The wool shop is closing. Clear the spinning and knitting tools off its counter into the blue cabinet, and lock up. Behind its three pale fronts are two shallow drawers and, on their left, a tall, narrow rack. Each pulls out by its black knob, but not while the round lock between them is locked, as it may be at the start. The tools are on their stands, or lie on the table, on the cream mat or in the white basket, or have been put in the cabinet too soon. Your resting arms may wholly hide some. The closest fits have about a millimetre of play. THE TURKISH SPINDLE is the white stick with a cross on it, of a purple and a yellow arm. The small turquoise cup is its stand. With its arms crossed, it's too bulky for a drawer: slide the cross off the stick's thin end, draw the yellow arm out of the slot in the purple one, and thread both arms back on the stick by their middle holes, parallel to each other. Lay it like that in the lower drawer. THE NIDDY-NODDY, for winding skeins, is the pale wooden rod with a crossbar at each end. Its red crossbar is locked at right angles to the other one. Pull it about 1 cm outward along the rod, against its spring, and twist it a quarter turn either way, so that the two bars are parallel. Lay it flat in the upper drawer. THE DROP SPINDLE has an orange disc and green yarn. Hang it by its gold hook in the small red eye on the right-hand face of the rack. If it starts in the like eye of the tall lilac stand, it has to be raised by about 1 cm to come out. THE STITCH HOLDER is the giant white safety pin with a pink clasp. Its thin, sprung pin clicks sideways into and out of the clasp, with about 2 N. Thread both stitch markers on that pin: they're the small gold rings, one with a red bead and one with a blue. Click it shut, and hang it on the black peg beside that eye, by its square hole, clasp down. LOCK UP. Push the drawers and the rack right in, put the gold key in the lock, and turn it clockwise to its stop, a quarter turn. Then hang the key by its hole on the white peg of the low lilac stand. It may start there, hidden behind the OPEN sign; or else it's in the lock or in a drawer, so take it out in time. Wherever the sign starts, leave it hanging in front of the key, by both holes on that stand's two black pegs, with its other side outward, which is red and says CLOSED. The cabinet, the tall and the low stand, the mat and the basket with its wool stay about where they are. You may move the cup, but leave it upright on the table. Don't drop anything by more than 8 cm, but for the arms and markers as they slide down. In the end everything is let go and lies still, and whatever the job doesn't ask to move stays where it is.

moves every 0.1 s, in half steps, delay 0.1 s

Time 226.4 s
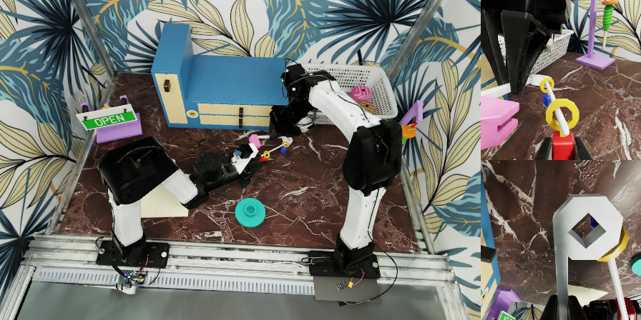C559 R530675379457590496532511406007 L526679365586509550550503414015

hold
hold
hold
hold
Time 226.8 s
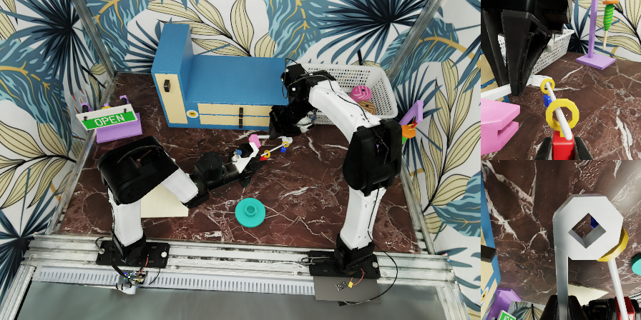C559 R530675379457590496532511406007 L526679366586510550550503414015

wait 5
L499498502
L498498505498502499490
L494496515
L488494523
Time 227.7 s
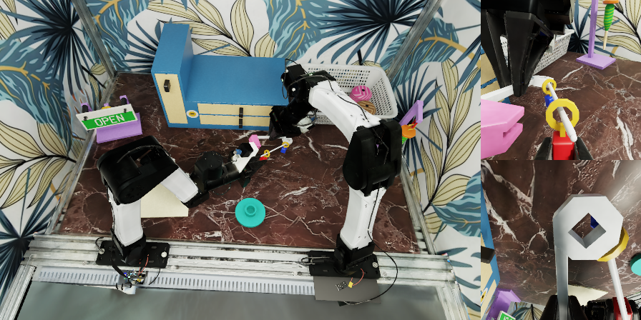C559 R530675379457590495532511406007 L526679367586510550550503414015

L484492530
L482490536
L483490538
L486490537
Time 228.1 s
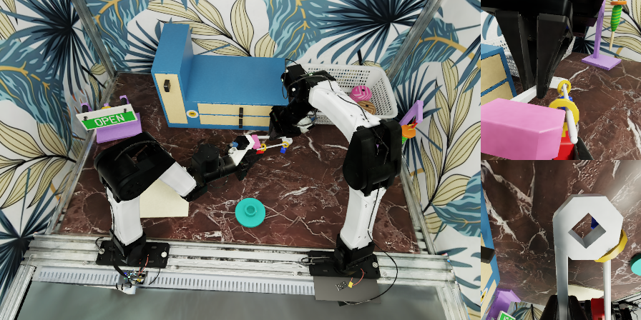C559 R530675379457590496532511406007 L523678373586510550550502413015

L487490536502500501490
R504500495 L485488544
R504500491 L483490545502492501490
R506500487495498498494 L482488547501490498490
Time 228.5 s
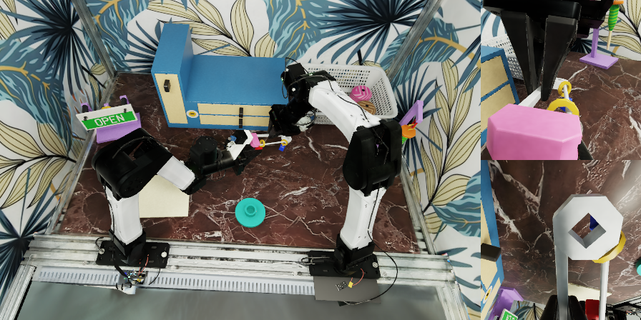C559 R530675380457590498532513406007 L523678376588511546546502411015

R505500489 L485492535501490498490
R505500489 L486492531501488498490
R503500488 L486492527501484498490
R502500490 L485492524503482499490
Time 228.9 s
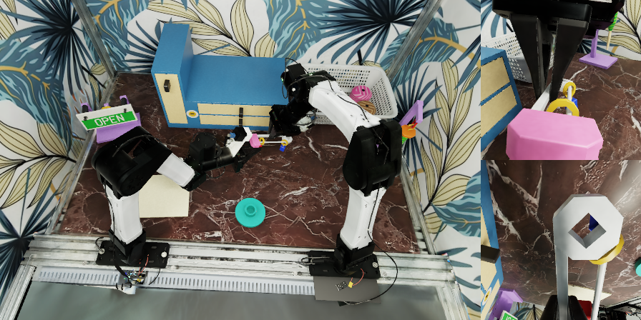C559 R530675380457590497532512406007 L523678376589511543543502410015

R501500492 L490494513503482499490
R501498492 L491494505503482499490
R500498496 L489494506501480498490
R497498503 L487496505501480498490
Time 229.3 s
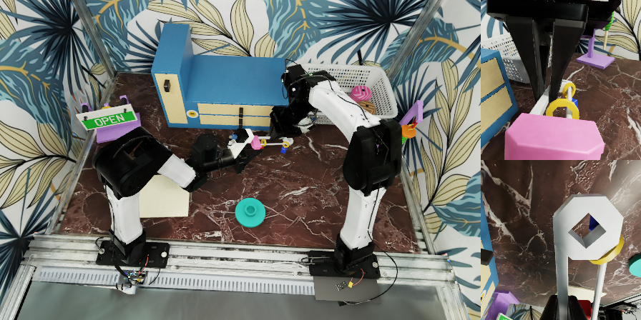C559 R531676378459591494533509406007 L525678374590511543543502410015

R494496508 L484496506501480498490
R493496512505500504494 L486496502501482498490
R494496513505502504494 L487494499501486498490
R494496513505502502494 L488492497500488496490
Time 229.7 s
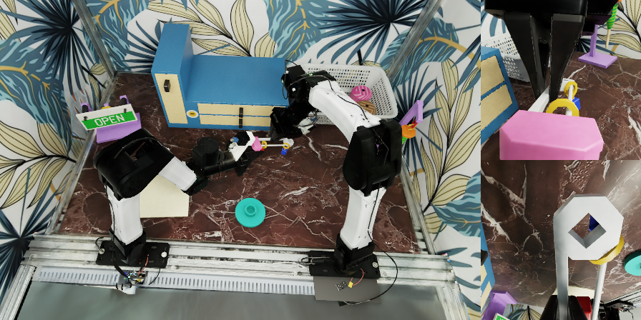C559 R531675377458591493534508406007 L524679374588511546546503411015

R496498514505502502494 L490492493500490496490
R496498514505502502494 L491492490499490497490
R498498514506502501494 L492492492499492497490
R498498514 L492492494499492497490
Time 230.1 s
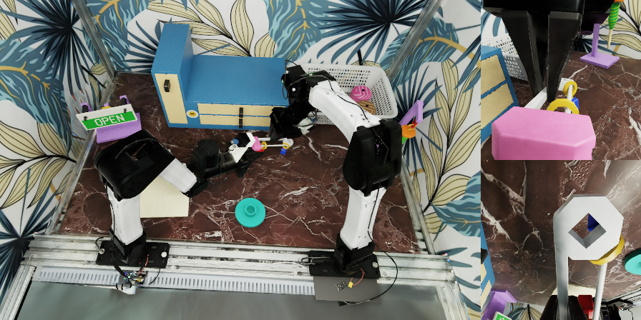C559 R531675377458590493534509406007 L524679373587511548548503412015

R500498511 L491492496499492497490
R500500509 L491490496499494497490
R499500506 L492490494499494497490
R500500504 L492490494
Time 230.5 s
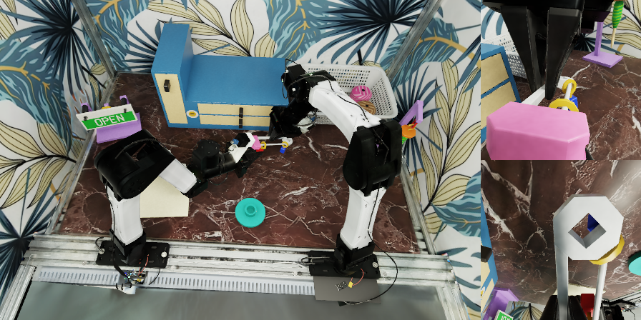C559 R530675378457590495534510406007 L524679374586511549549503413015

L494490493
L497492497
L499494497
L500494500
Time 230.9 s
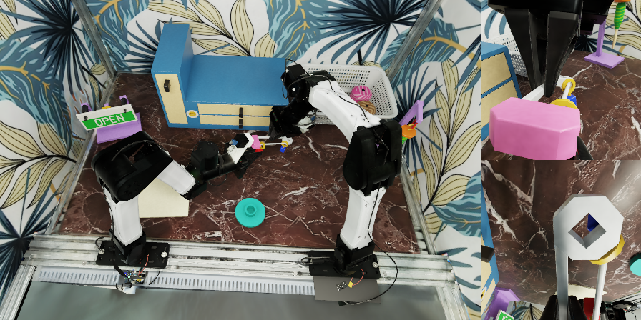C559 R530675379457590495533511406007 L523678373585511551551502414015

L500496500
L500496500
L503496499
L503496499
L501496498
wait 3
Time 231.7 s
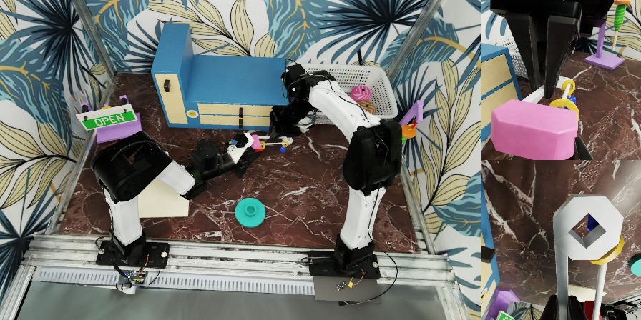C559 R530675379458590496533511406007 L523678373585510551551502414015

hold
hold
L499502502500500500519
L499502502500500500519
L499502502500500500517
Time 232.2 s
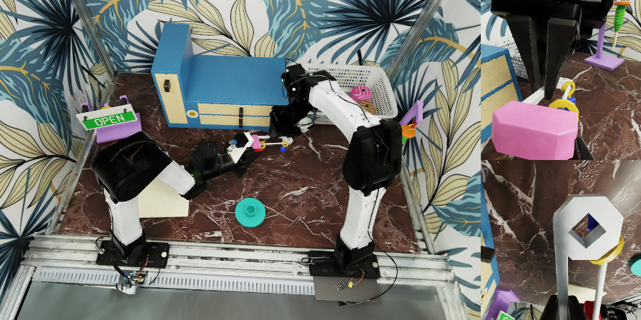C559 R530675379458590496533511406007 L523677373585510551551502414032

hold
hold
hold
L500504500
